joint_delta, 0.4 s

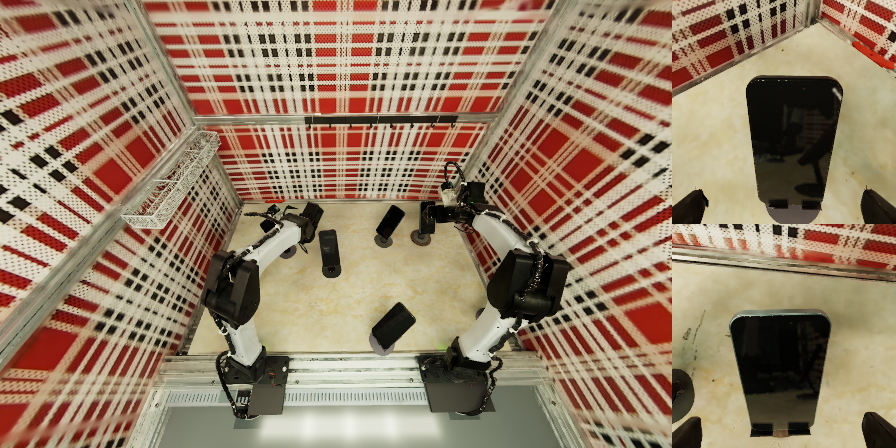R joints -10 106 88 -30 -13 -13, 507 -356 184, 69 11 -72, 14 -99 -1, 94. L joints -24 107 84 -50 -53 -68, 422 268 174, 49 65 -58, 80 -60 -1, 94. Camera -53 54 799, 63 0 -77, 0 -100 0

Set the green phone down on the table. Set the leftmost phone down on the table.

R506529497549501508500 L509496449614470552500
